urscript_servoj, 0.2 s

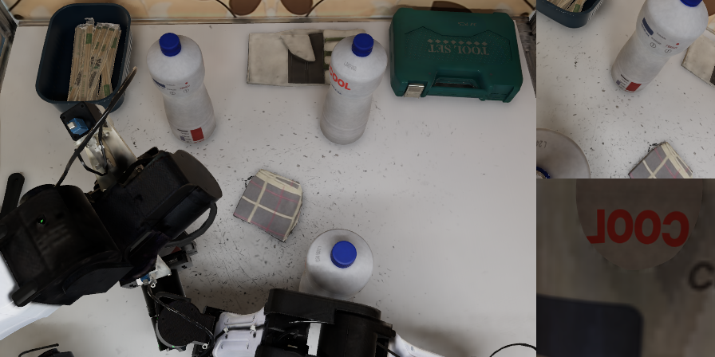R joints 79 142 77 80 58 -15, 244 199 131, 93 35 14, 34 -94 3, 77. L joints -55 75 86 -76 -42 -76, 254 151 305, 74 12 -66, 40 -87 29, 30. Camera -1 -2 854, 40 1 -92, 0 -100 -1
servoj([1.3732, 2.4829, 1.3369, 1.4007, 1.0072, -0.2628]) # right
rq_move(38) # right
servoj([-0.9518, 1.3035, 1.5007, -1.3184, -0.7333, -1.3348]) # left
rq_move(171) # left

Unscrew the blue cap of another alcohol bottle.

servoj([1.3796, 2.4919, 1.3461, 1.4010, 0.9897, -0.2446]) # right
rq_move(87) # right
servoj([-0.9447, 1.3274, 1.4956, -1.3575, -0.8022, -1.3169]) # left
rq_move(216) # left
